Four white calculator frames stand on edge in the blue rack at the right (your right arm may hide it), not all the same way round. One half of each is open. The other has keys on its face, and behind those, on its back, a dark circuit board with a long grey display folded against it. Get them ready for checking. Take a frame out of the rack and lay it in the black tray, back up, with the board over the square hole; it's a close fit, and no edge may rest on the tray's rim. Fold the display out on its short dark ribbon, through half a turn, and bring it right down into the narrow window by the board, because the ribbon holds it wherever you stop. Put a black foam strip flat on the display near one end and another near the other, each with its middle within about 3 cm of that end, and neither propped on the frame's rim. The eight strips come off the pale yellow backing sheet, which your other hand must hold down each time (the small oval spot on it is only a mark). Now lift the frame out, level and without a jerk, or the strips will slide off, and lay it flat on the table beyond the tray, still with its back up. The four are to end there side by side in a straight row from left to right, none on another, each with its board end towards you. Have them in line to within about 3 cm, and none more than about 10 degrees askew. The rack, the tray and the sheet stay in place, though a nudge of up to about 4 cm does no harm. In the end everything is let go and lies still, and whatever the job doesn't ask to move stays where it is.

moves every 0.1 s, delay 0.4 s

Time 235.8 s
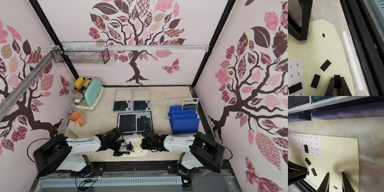C550 R496720317448584515585551509019 L473719305562577485480498402009

R500502500 L510477524501498499500
R500502500 L515483535502497498500
R500502500 L517488539502497498500
R500502500 L519489541503497497500
R500502500 L521486543504498496500
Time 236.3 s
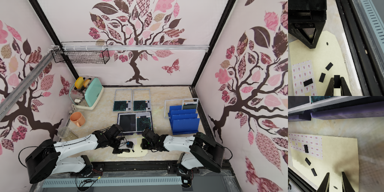C550 R496720317448584515585551509019 L475709309562577486482497402009

R500502500 L521486543504498495500
R500502500 L522486545505498495500
R500502500 L522486545505497495500
R500502500 L521486544505498495500
R500502500 L522485546505497495500
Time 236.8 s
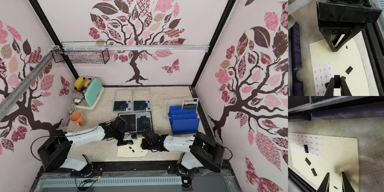C550 R496720317448584515585551509019 L480709322561578489488496401009

R500502500 L521486548505497495500
R500502500 L520487545504497496500
R500502500 L519488545504496496500
R500502500 L519488546503496497500
R500502500 L517489544503496497500
